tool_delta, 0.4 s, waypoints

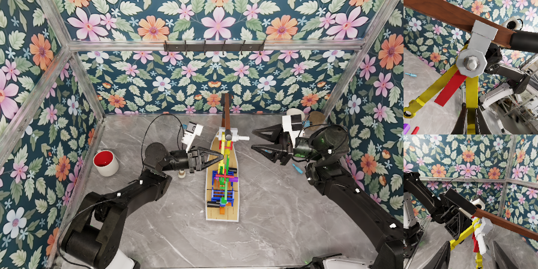R 156 524 404, -98 -8 16, 16 -4 99, 49. L 52 596 396, 99 -12 3, -7 -71 -70, 11. Camera 900, 0 78 63, 100 0 0

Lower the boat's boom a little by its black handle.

R509489517489505441501 L500500500500500500489
